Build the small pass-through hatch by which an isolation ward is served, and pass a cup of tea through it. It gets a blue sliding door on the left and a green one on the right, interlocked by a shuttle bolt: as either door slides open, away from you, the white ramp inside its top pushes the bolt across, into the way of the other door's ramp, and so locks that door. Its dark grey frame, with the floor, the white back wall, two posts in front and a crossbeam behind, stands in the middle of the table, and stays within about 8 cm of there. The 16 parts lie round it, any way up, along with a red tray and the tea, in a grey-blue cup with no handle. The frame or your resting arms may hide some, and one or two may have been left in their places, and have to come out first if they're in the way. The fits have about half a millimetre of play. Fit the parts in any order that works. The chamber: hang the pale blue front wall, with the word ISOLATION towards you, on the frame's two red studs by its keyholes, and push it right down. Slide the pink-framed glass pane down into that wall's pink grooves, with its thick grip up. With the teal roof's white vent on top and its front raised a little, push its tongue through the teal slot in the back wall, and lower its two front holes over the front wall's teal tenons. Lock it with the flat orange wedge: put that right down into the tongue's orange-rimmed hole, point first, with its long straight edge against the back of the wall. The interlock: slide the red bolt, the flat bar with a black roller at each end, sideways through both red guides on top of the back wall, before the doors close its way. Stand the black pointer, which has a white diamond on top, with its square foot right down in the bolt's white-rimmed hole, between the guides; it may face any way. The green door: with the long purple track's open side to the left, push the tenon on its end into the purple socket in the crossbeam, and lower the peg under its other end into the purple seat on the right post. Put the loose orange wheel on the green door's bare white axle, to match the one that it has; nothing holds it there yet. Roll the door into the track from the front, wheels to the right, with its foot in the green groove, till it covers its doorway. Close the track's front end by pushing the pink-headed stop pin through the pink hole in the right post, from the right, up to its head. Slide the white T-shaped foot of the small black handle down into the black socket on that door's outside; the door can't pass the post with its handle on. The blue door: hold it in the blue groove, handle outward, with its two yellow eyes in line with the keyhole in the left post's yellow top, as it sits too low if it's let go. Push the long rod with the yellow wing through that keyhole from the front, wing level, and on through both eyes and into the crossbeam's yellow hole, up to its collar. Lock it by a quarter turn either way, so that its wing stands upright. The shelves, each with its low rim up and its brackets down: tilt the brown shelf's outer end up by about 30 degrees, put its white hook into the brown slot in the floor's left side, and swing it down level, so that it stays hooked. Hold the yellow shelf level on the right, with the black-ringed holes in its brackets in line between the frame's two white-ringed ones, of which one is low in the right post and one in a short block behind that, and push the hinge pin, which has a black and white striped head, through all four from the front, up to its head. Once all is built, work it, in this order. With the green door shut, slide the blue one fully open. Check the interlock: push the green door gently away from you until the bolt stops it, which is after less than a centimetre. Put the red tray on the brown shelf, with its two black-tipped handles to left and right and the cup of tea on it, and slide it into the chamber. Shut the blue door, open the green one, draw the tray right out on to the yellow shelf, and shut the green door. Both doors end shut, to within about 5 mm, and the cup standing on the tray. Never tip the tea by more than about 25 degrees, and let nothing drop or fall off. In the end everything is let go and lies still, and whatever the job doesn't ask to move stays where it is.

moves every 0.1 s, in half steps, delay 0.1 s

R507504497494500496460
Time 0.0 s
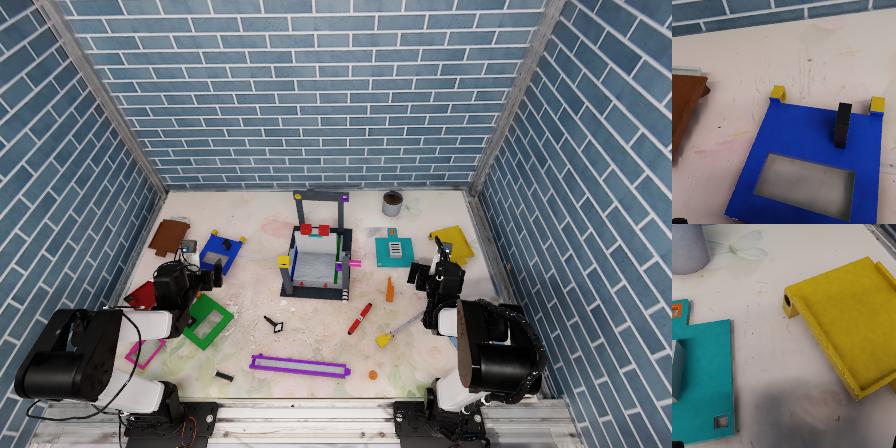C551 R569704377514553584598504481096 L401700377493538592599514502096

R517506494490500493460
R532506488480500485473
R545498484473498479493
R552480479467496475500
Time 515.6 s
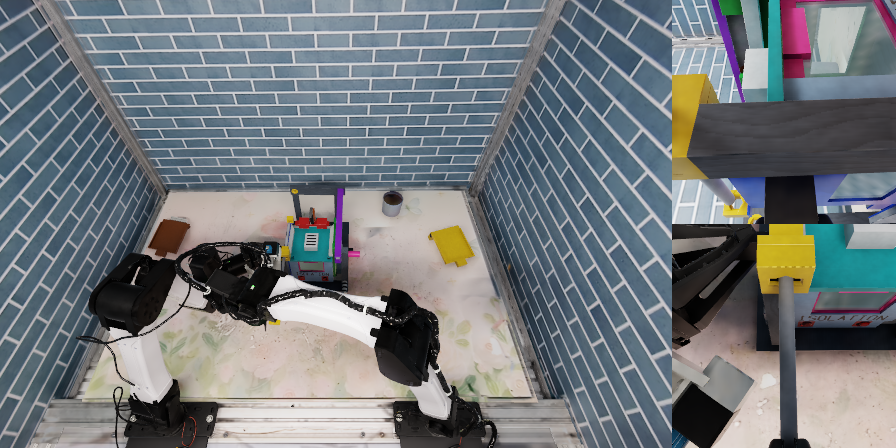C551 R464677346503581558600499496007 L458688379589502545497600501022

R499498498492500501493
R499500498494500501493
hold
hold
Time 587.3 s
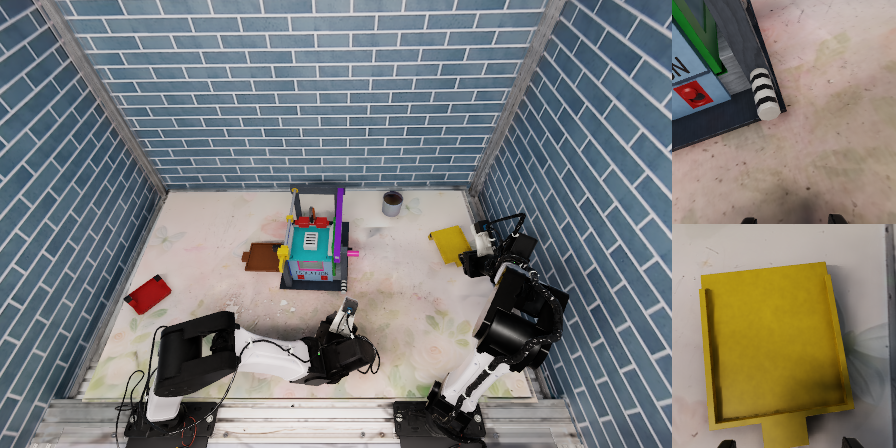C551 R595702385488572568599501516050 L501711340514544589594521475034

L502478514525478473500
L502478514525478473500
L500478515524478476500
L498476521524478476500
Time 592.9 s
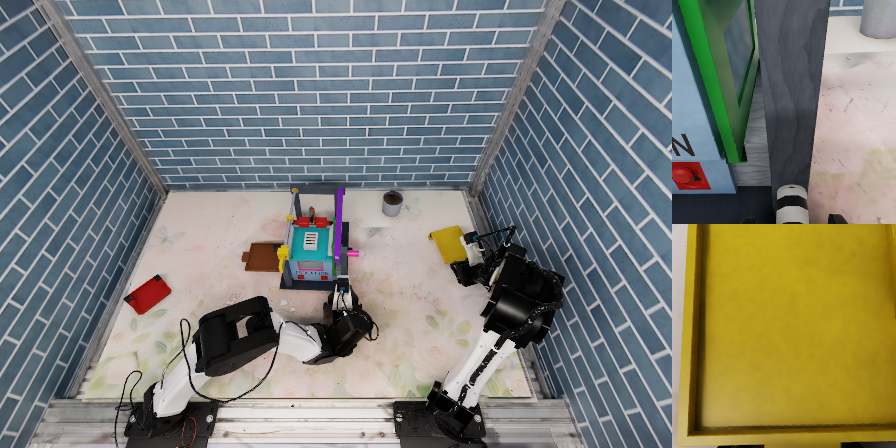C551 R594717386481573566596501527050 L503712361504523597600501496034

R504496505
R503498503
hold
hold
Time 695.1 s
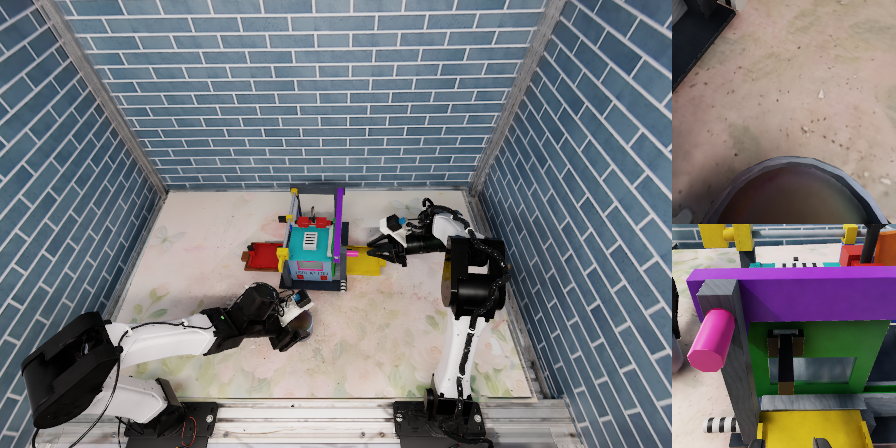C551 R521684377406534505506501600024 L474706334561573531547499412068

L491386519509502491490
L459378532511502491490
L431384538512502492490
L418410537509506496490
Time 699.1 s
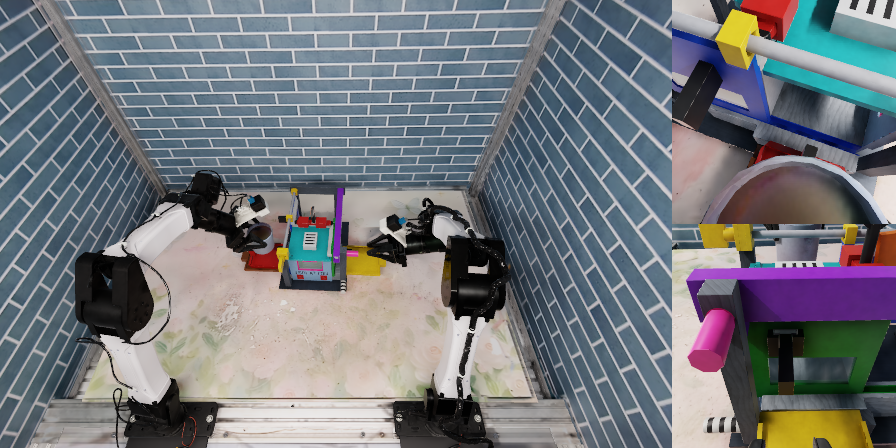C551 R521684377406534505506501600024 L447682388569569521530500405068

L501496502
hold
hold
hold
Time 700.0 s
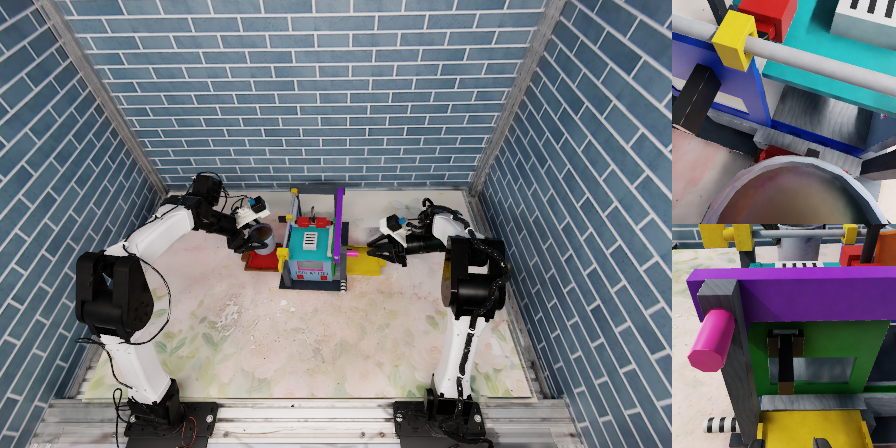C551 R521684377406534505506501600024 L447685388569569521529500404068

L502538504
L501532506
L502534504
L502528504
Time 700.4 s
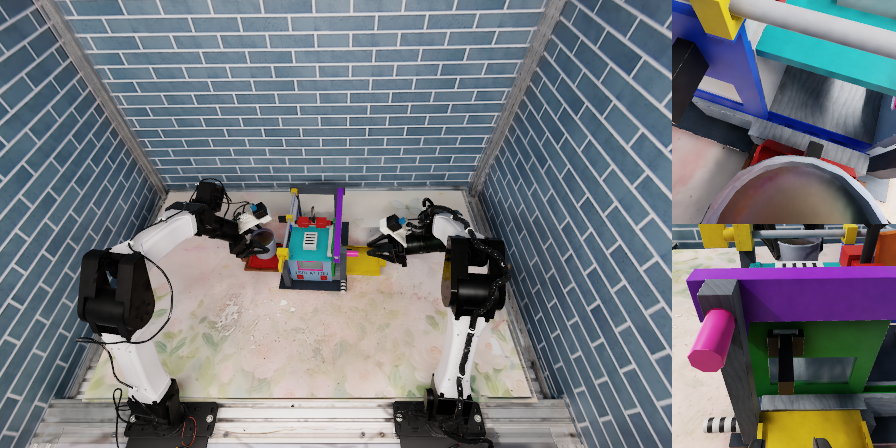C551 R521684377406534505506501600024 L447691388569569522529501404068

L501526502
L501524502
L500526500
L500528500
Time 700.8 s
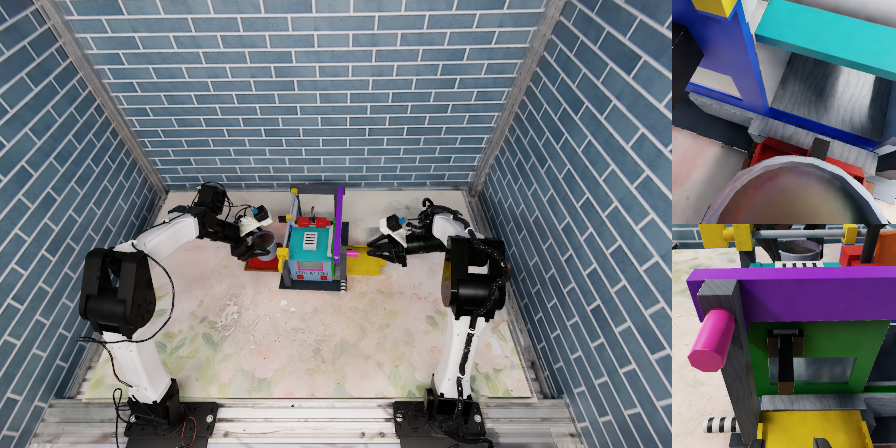C551 R521684377406534505506501600024 L447693388569568522529501404068

L500528500
L500524500
L500518500
L500512500
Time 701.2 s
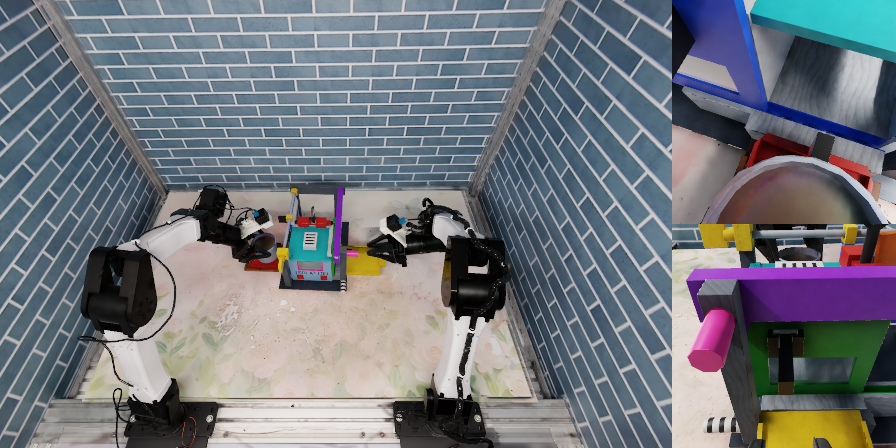C551 R521684377406534505506501600024 L447695388569568522529501404068

L500510500
L499510498
L499510498
L501508497
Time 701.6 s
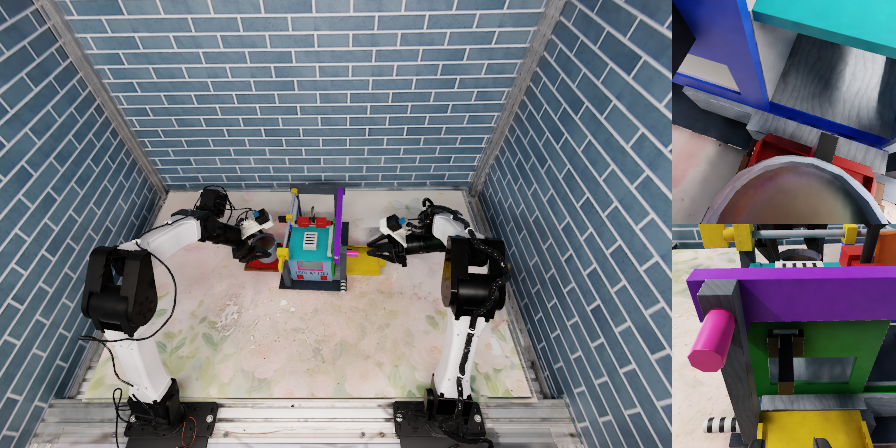C551 R521684377406534505506501600024 L447696388569569522529501404068

L499504498
hold
hold
hold
L500500500498498501520
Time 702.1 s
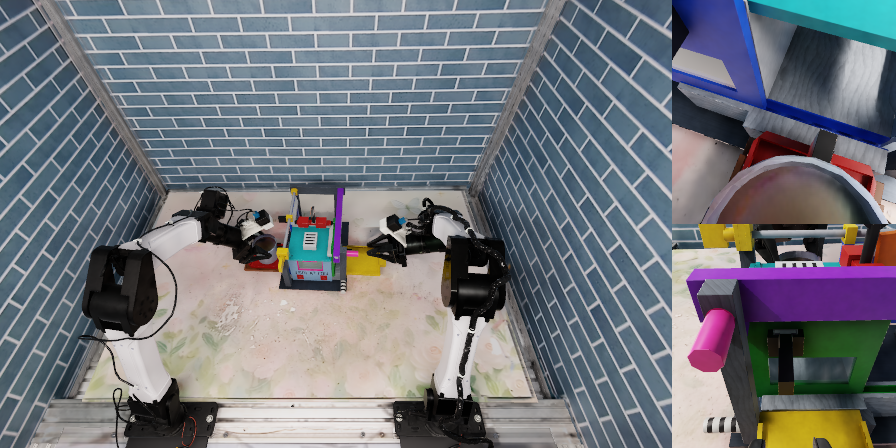C551 R521684377406534505506501600024 L447697388569569521529500404068

L500500500498498501520
L500500500500498500518
hold
L497502497
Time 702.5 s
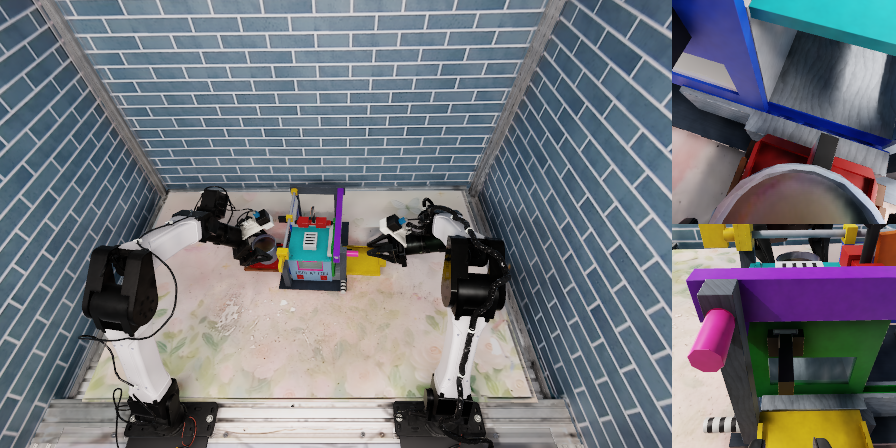C551 R521684377406534505506501600024 L447696389570568522529501404087

L498502496
L489494494
L480486494
L469474490
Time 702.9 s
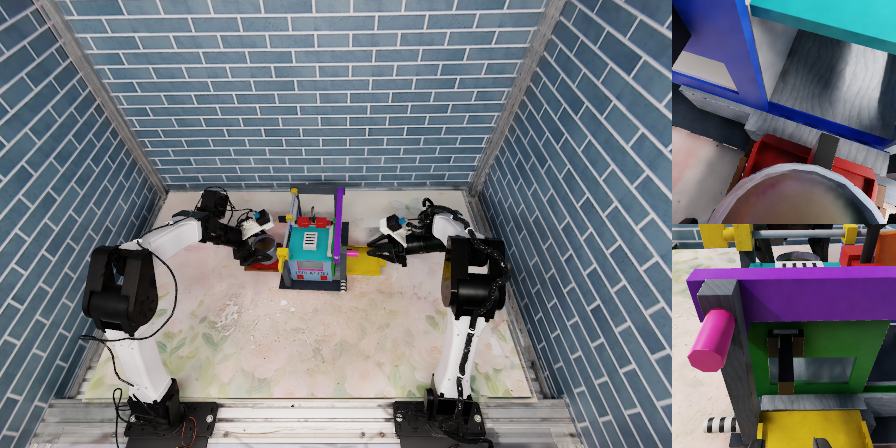C551 R521684377406534505506501600024 L447697388570569521529500404087

L464462488
L456446489
L452434491
L452428491507502501500
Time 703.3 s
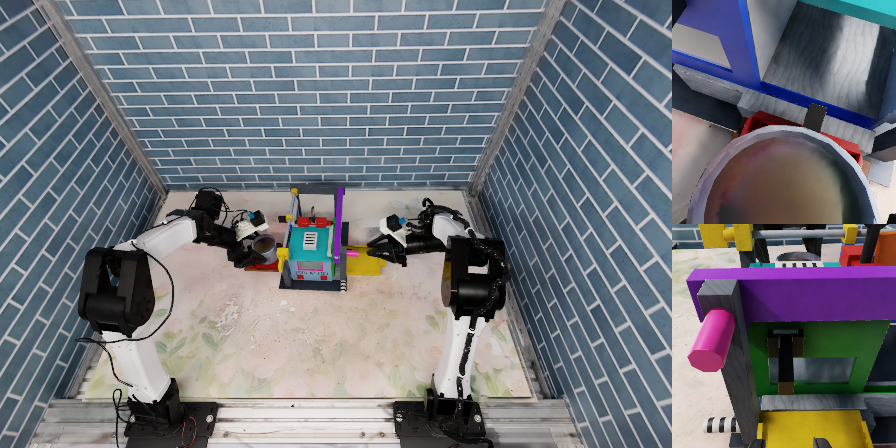C551 R521684377406534505506501600024 L442695386569570520530497405087

L449428490507504501500
L445444499505516506460
L439460506504526509460
L436482514502536510461
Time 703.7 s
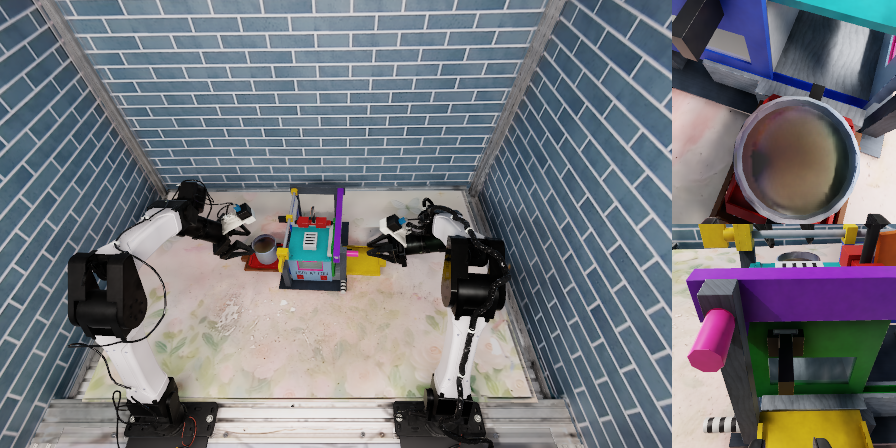C551 R521684377406534505506501600024 L434683389568570521525505403043

L436514505495540509481
L449528490488536508490
L455520479491534504500
L461506472492532501500
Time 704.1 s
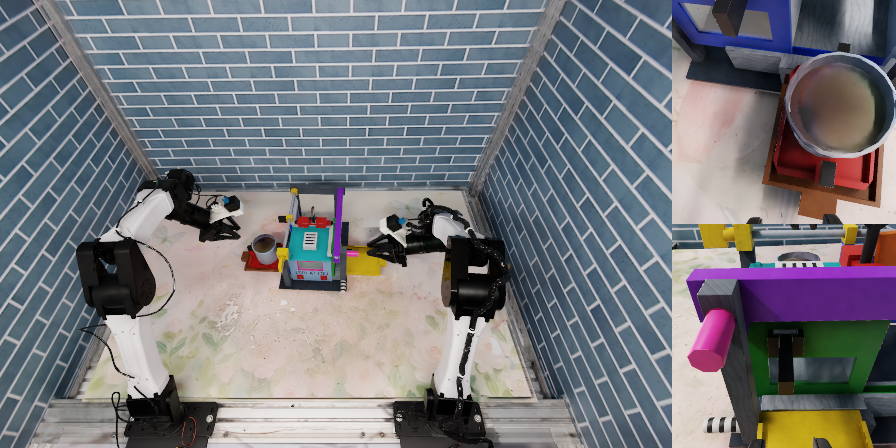C551 R521684377406534505506501600024 L427686393568573511511505401029

L462500475494530501500
L468502477493524499500
L481512473490516498500
L494516472488512499500
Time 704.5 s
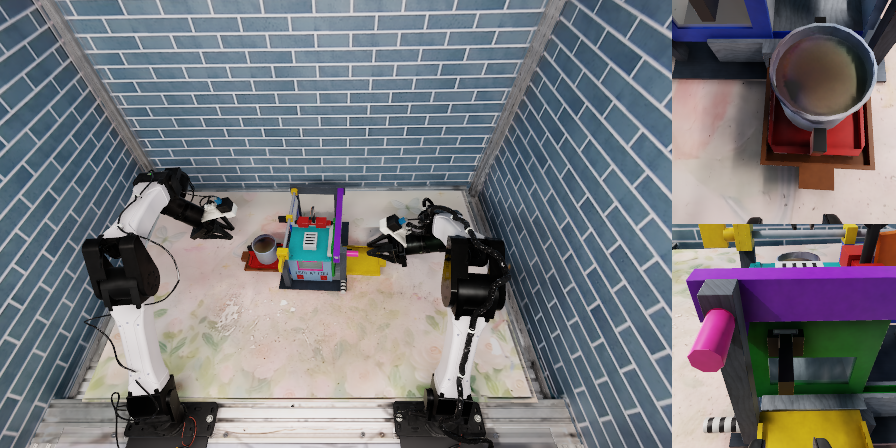C551 R521684377406534505506501600024 L423686392568573503499506400029

L503516477490508498500
L506520480490506498500
L507524481488506499500
L504522485490504498500
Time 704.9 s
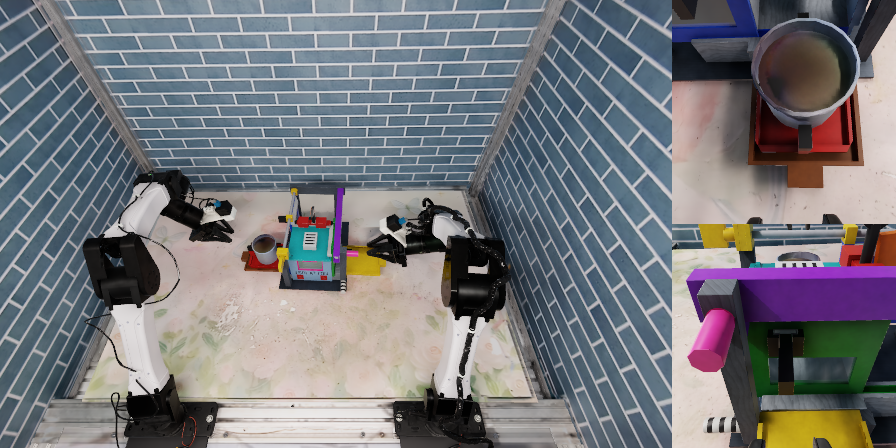C551 R521684377406534505506501600024 L423687391569573501497504400029

L504516489490504498500
L504516489490504498500
L502514490492504497500
L501510488493504499500
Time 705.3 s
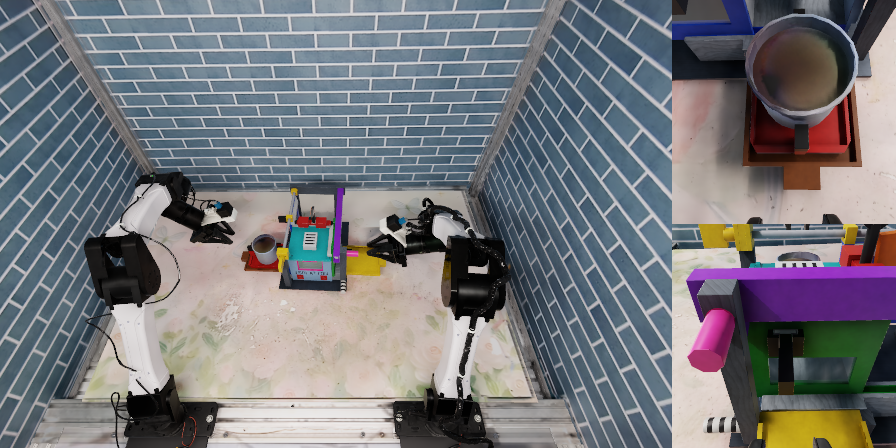C551 R521684377406534505506501600024 L423689390569573500496504400029

L501506488493502499500
L502506490493502499500
L501504493
L500502496
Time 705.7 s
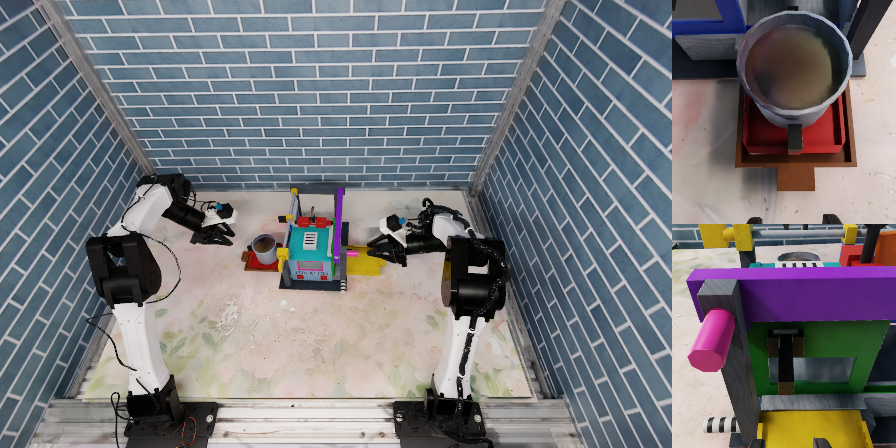C551 R521684377406534505506501600024 L423690389569572497495501400029

hold
L501494502
L501494502
L501496502
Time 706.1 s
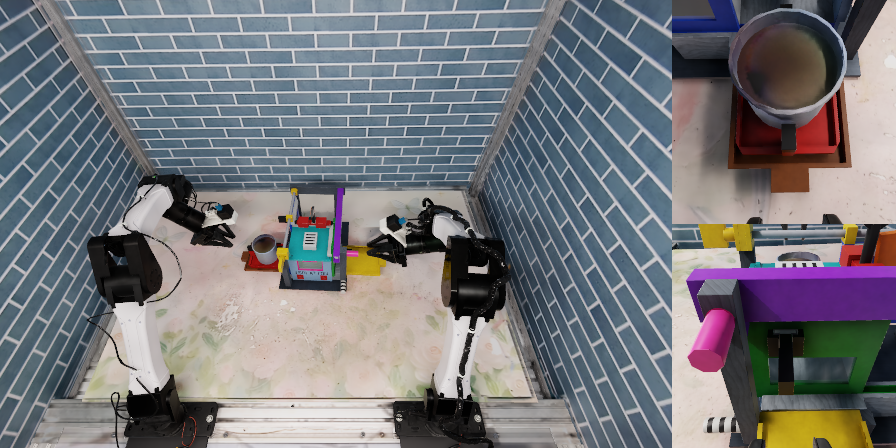C551 R521684377406534505506501600024 L423690389569572496495500400029

hold
hold
L513510501500500496500
L524522500500500491500
L530528499500500485500
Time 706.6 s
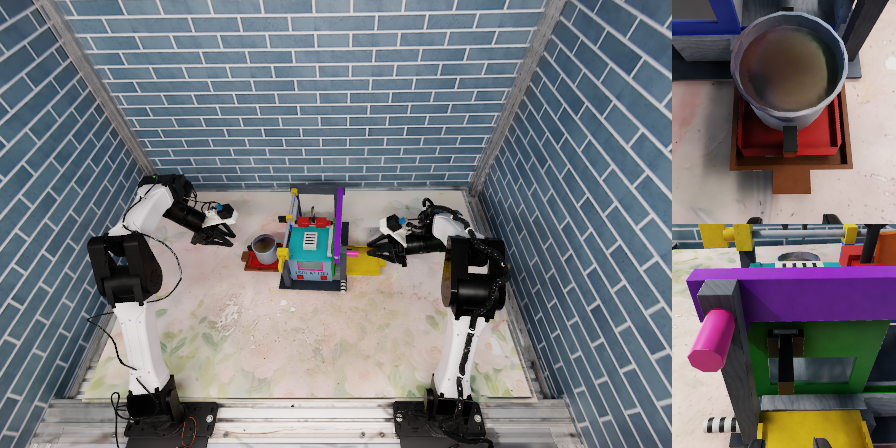C551 R521684377406534505506501600024 L425690389570571496494500400029

L530530499500498480500
L526522504502498479500
L522518505502498479500
L520514506503498481500
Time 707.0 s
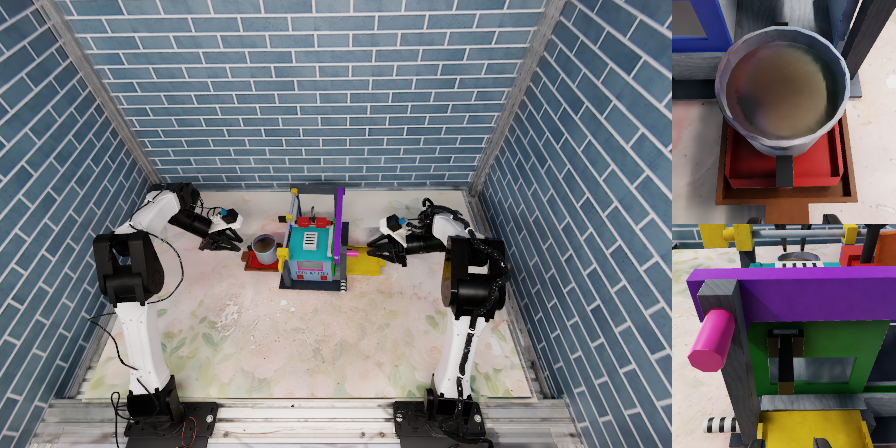C551 R521684377406534505506501600024 L429694388576564496494500400029

L519518503501498482500
L520522500499500483500
L518522501499500483500
L515520500500500485500
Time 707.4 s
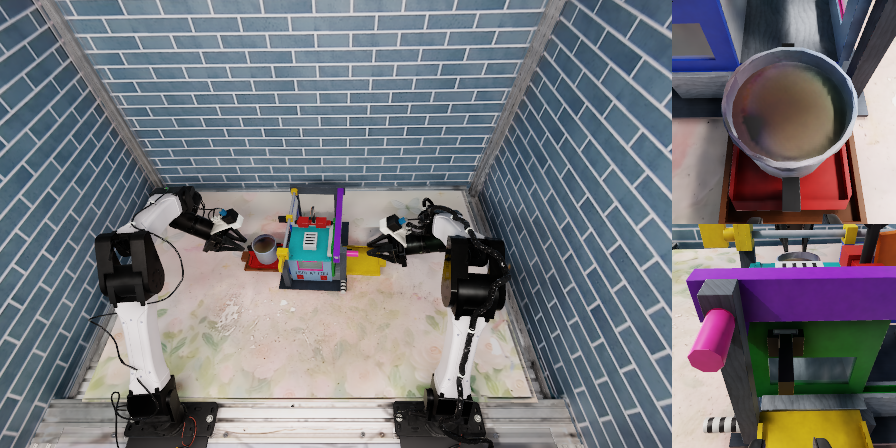C551 R521684377406534505506501600024 L431695389582558497495501400029

L514520498498500486500
L513518499498500486500
L513518499499500487500
L512518497497500488500
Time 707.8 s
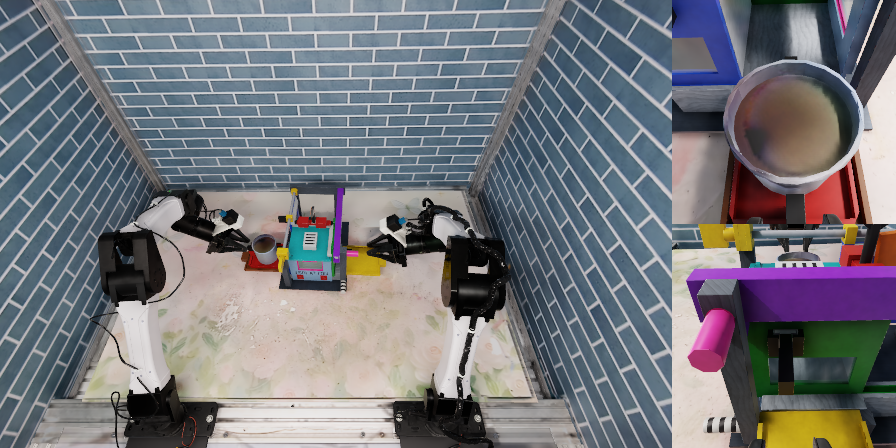C551 R521684377406534505506501600024 L433696389585552497495501400029

L511518495497500488500
L509516496498500490500
L505518496498500495500
L503516497
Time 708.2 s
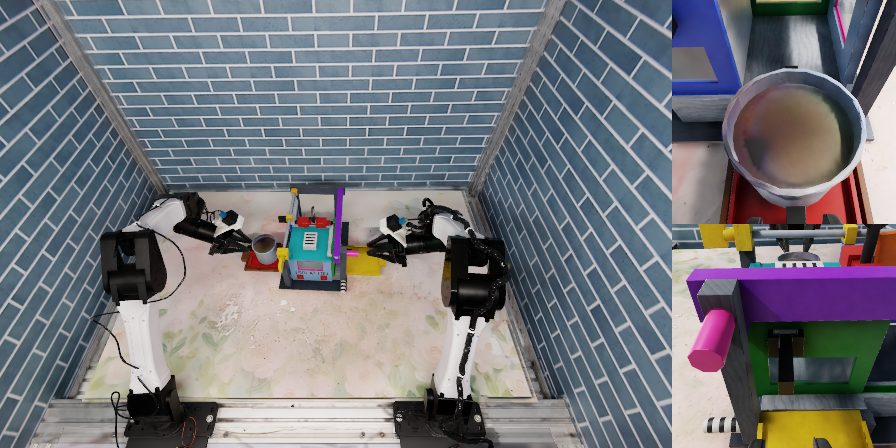C551 R521684377406534505506501600024 L434696389587549497495501400029

L501516497
L503516497
L503516497
L501516497
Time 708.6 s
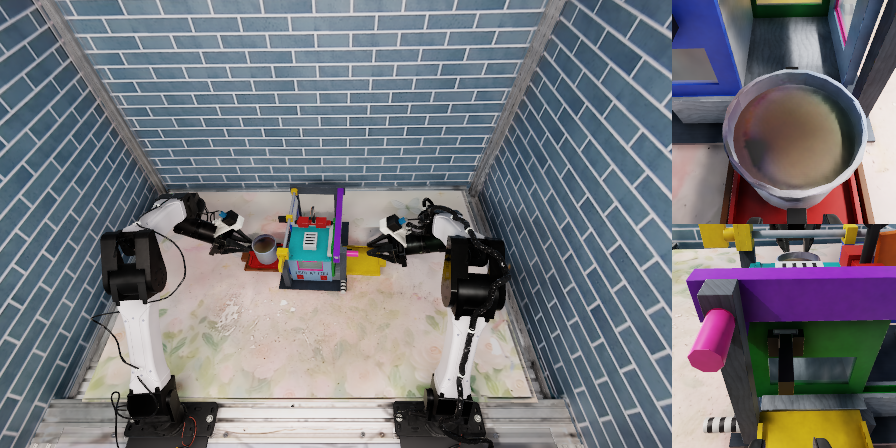C551 R521684377406534505506501600024 L434697389588548497495501400029

L499510498
L500504500
hold
L500498500500500500495
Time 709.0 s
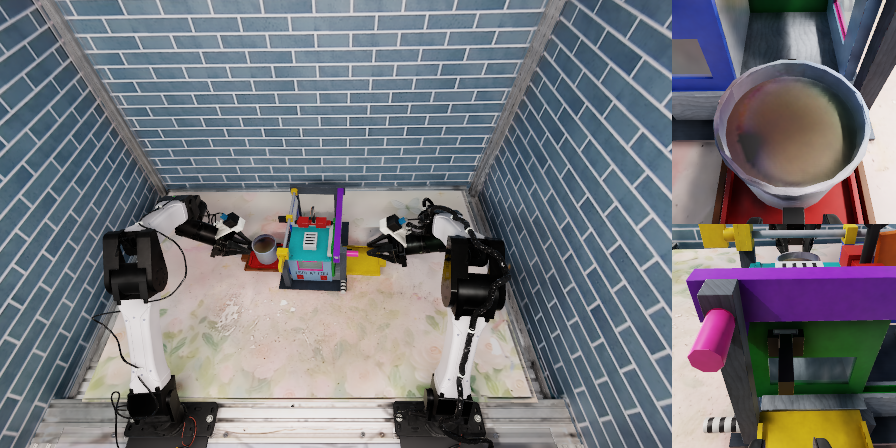C551 R521684377406534505506501600024 L434698389588548496495500400029

L499498498500500500495
L499498498500500500494
L499498498500500500494
L500498500500500500494
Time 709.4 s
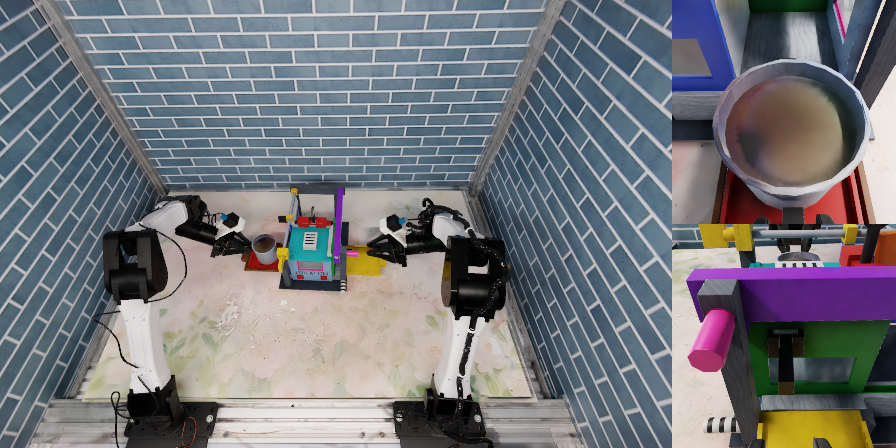C551 R521684377406534505506501600024 L434698388588548496495500400021

L500498500500500500494
L500498500500500500494
L500498500502500499494
L500498500500500500494
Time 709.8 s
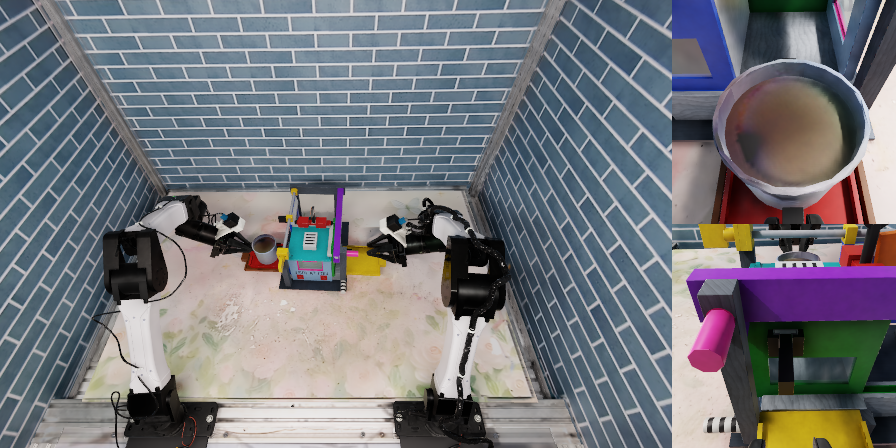C551 R521684377406534505506501600024 L434698388588548496495500400013

L500498500500500500495
L498496501500500500495
L498498501500500500495
L500498500500500500495
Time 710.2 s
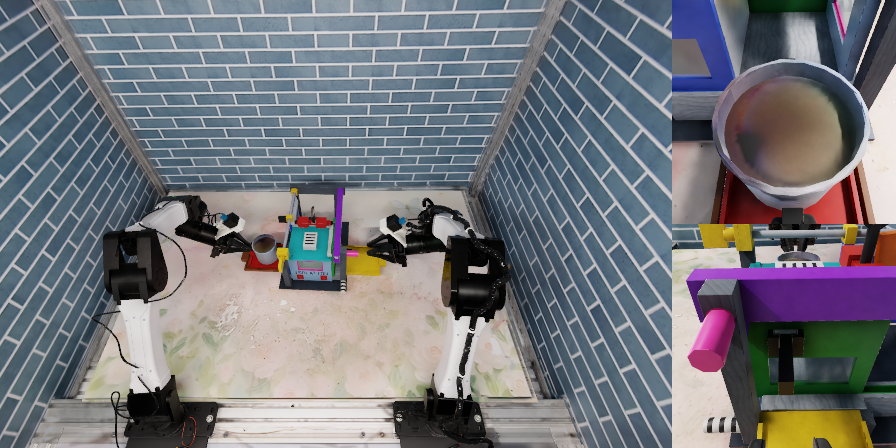C551 R521684377406534505506501600024 L434698388588548496495500400009

L500498500500500500495
L498498501500500500507
hold
hold
hold
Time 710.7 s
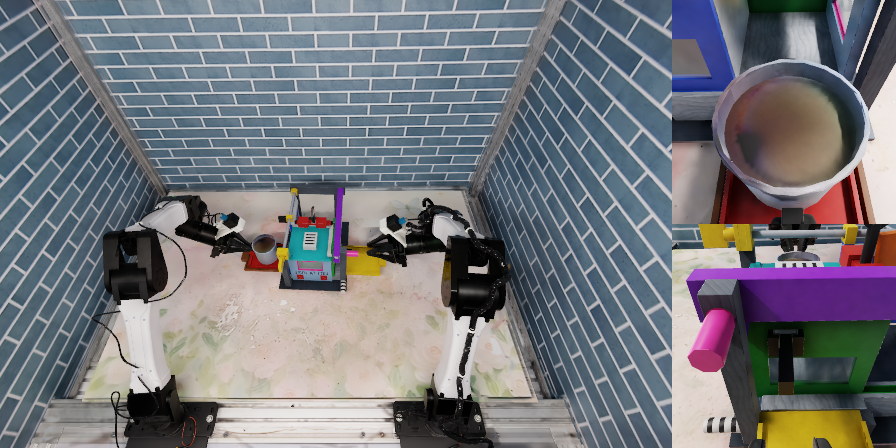C551 R521684377406534505506501600024 L434698388588548496495501400009

L506496499
L514496498
L523496498
L531496497
L541494494
L551494492
L557494494500500500500
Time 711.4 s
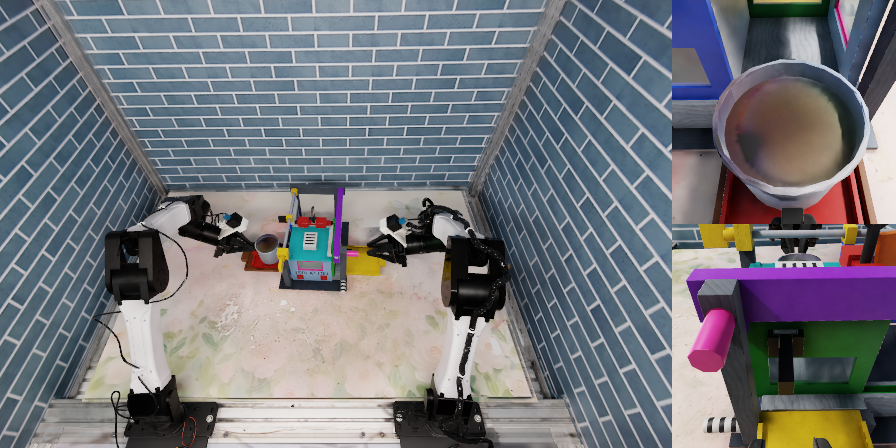C551 R521684377406534505506501600024 L438698388588547496495500400009

L557494496501500497500
L554494498501498493500
L552494498501498488500
L552494498501498487500
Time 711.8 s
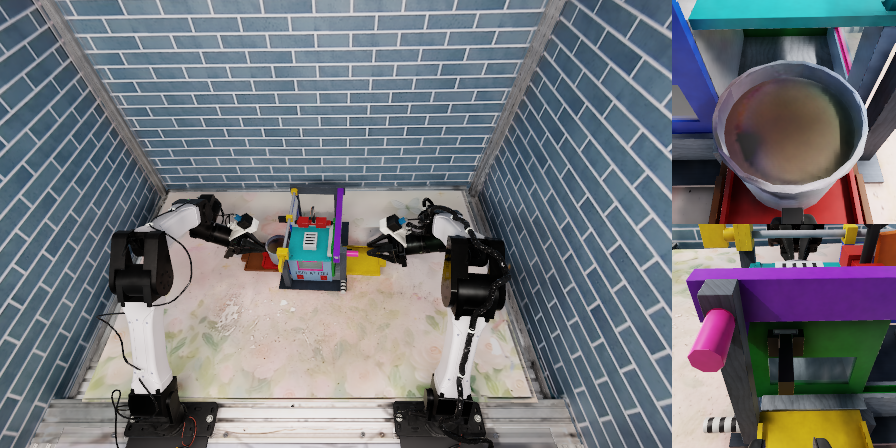C551 R521684377406534505506501600024 L446698388589545495495500400009

L556494499502500484500
L558494498502500484500
L558494498501500482500
L558494498501500487500
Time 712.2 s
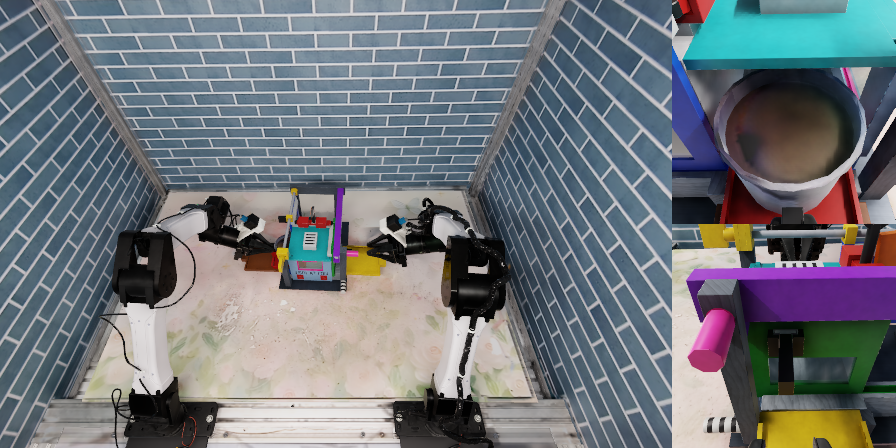C551 R521684377406534505506501600024 L454698387593536495495500400009

L556494499501500488500
L557496496501500493500
L554496498
L545496497
